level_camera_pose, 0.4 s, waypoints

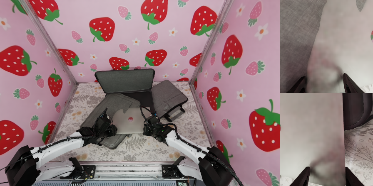R 43 808 328, -29 85 45, 94 33 -2, 60. L -208 805 326, 26 84 48, 95 -32 5, 60. Camera 879, -2 78 63, 100 2 0
R511702332471585545594533498060 L448701332526584548595468505060

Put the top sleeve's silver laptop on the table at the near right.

R515697335464580548592539504060 L443696332531581550593462504060
